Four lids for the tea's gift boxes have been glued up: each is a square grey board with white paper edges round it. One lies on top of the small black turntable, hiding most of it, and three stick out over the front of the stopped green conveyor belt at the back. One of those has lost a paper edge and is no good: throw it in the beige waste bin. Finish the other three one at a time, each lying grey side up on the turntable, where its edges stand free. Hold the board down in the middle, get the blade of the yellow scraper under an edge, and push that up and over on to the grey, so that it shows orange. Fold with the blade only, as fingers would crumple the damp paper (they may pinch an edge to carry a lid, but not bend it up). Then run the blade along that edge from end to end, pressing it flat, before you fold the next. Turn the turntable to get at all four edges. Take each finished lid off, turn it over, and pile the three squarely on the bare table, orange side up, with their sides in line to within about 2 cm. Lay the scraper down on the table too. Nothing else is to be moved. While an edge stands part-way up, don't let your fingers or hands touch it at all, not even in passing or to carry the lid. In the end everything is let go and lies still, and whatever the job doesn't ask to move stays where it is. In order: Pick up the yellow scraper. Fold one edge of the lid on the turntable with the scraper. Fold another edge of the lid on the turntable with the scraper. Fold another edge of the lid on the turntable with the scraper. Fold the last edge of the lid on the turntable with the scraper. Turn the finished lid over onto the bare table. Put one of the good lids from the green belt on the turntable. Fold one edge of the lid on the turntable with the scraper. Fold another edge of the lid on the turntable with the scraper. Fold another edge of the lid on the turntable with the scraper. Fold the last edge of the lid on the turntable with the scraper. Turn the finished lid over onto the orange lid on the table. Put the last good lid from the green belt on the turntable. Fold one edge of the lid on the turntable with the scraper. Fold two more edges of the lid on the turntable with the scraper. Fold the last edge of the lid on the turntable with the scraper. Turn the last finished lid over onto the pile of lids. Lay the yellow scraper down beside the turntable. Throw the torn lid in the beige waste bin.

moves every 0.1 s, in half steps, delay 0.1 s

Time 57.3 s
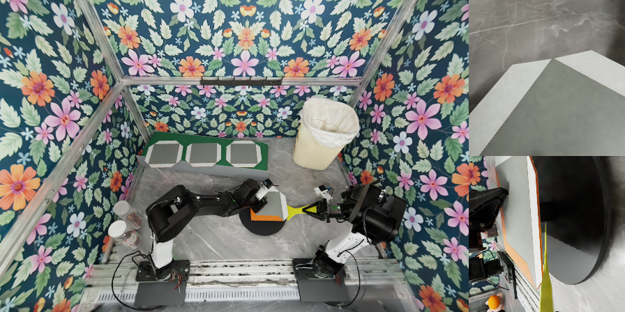C550 R573696339412543518543590495007 L536703359568561541552500414000

R489476506508504512494 L498520493496498507500
R488486516506506508494 L498520493496498507500
R488496526506506505494 L498520493498498506500
R482502532506504502494 L498520493498498506500
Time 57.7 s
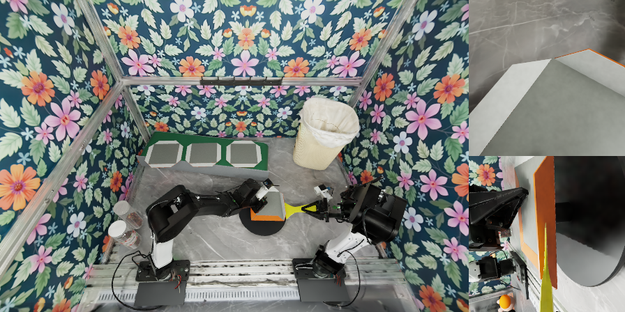C550 R571693340409537519537593495007 L536703359568561541552501414000

R485510538507504498494 L498520493498498506500
R488516540508504497494 L498520493498498506500
R492518536508504494494 L498520493498498506500
R495518533509502492494 L498520493498498506500
